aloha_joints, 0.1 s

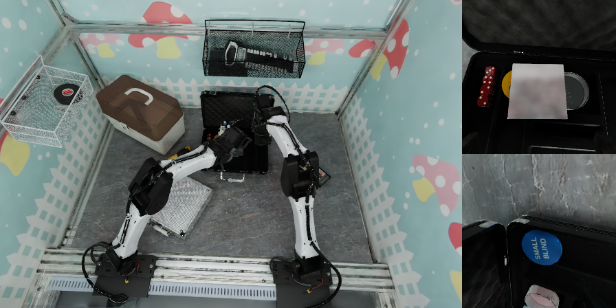R joints 16 137 126 -60 3 102, 524 -165 82, 33 2 -95, -94 -6 -33, 57. L joints -43 130 104 -28 -30 -35, 472 -17 90, 71 2 -71, 4 -100 1, 97. Camera -108 -49 945, 53 1 -85, 4 -100 2
[-0.758, 2.270, 1.820, -0.494, -0.521, -0.615, 0.99, 0.286, 2.399, 2.203, -1.044, 0.058, 1.772, 0.59]

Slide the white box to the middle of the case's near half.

[-0.732, 2.326, 1.869, -0.472, -0.502, -0.589, 1.00, 0.286, 2.399, 2.203, -1.044, 0.058, 1.772, 0.58]
